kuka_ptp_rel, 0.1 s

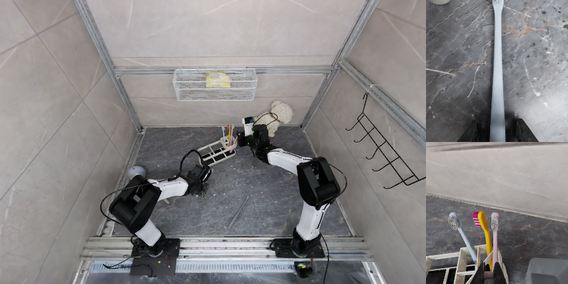R joints 22 108 70 17 -7 9, 513 -79 189, 82 46 -35, 42 -89 -19, 9. L joints -35 92 39 -13 -4 -6, 278 125 14, 38 -19 -91, -46 -89 -1, 33. Camera -135 56 877, 65 1 -76, 0 -100 -1

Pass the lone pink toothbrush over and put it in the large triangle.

R: PTP_REL {A1 0.02, A2 0.03, A3 -0.12, A4 0.00, A5 0.03, A6 0.11}
R: GRIP(0.0)
L: GRIP(34.3)
